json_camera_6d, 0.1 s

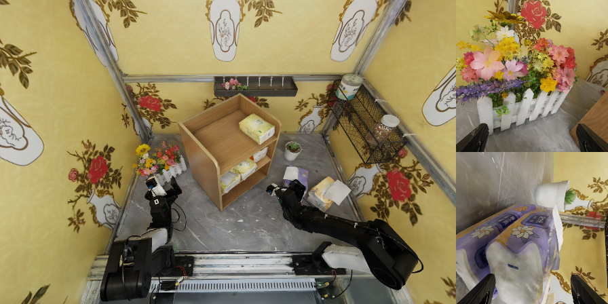R 309 171 891, 35 -38 85, 17 -87 -46, 77. L -296 141 873, -25 -65 72, 93 -36 0, 89. Camera 902, -1 -63 -77
{"right": {"position": [0.309, 0.171, 0.891], "rotation": [-0.919, -0.311, 0.243, 0.173, -0.871, -0.460], "gripper": 0.077}, "left": {"position": [-0.296, 0.141, 0.873], "rotation": [-0.260, -0.666, -0.699, 0.932, -0.362, -0.001], "gripper": 0.089}}

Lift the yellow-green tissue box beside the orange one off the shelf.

{"right": {"position": [0.303, 0.178, 0.860], "rotation": [-0.921, -0.289, 0.263, 0.174, -0.906, -0.385], "gripper": 0.077}, "left": {"position": [-0.281, 0.143, 0.849], "rotation": [-0.398, -0.709, -0.583, 0.908, -0.395, -0.140], "gripper": 0.089}}
